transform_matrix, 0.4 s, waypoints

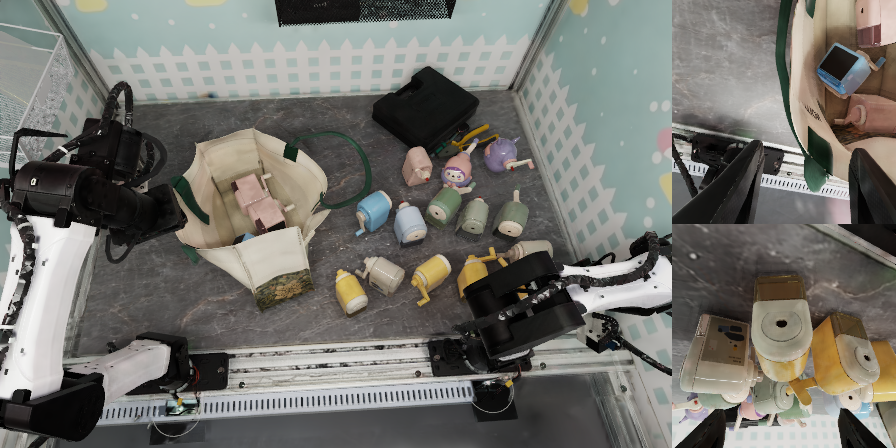R 98 -416 135, 43 22 -87, -41 91 3, 67. L 198 261 263, 34 -8 -94, 24 -95 17, 46. Camera -158 1 873, 49 -3 -87, -6 -100 0
right matrix: -0.800 -0.414 0.435 0.098 -0.349 0.910 0.224 -0.416 -0.489 0.028 -0.872 0.135; gripper: 0.067
left matrix: 0.910 0.242 0.337 0.198 0.285 -0.955 -0.083 0.261 0.302 0.171 -0.938 0.263; gripper: 0.046

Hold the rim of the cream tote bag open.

right matrix: -0.800 -0.414 0.435 0.098 -0.348 0.910 0.225 -0.417 -0.489 0.029 -0.872 0.135; gripper: 0.068
left matrix: 0.897 0.269 0.351 0.203 0.303 -0.952 -0.045 0.267 0.322 0.147 -0.935 0.261; gripper: 0.045
